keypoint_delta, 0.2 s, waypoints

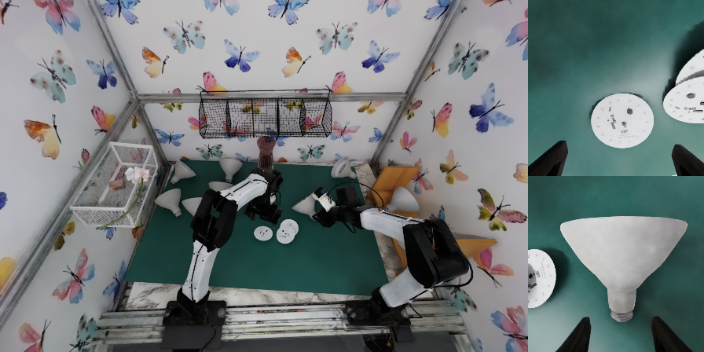R 242 810 508, -41 77 49, 77 0 64, 55. L 4 811 469, 4 99 -10, 92 -7 -39, 92. Camera 885, 0 75 66, 100 -1 0

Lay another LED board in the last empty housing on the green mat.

R500500500497500497504500503 L502506492497500487489498493
